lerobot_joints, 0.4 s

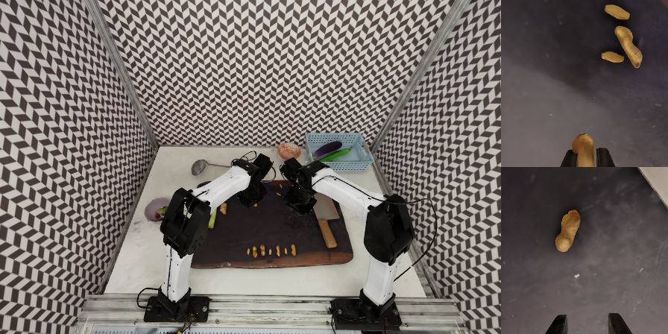R joints 33 111 91 -67 0 68, 314 -99 100, 3 2 -100, -58 -82 -3, 31. L joints -35 115 95 -59 -1 -66, 354 61 96, 15 -10 -98, 51 -85 16, 14. Camera -101 74 865, 63 0 -77, 1 -100 1
{"right_j1.pos": 33.2, "right_j2.pos": 110.7, "right_j3.pos": 90.7, "right_j4.pos": -67.2, "right_j5.pos": 0.1, "right_j6.pos": 68.1, "right_grip.pos": 33, "left_j1.pos": -35.3, "left_j2.pos": 114.9, "left_j3.pos": 94.7, "left_j4.pos": -58.8, "left_j5.pos": -0.6, "left_j6.pos": -66.3, "left_grip.pos": 14}

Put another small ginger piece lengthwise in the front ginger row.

{"right_j1.pos": 29.4, "right_j2.pos": 118.3, "right_j3.pos": 98.8, "right_j4.pos": -69.3, "right_j5.pos": 0.3, "right_j6.pos": 78.2, "right_grip.pos": 33, "left_j1.pos": -40.2, "left_j2.pos": 103.0, "left_j3.pos": 79.1, "left_j4.pos": -57.2, "left_j5.pos": -2.9, "left_j6.pos": -59.3, "left_grip.pos": 0}
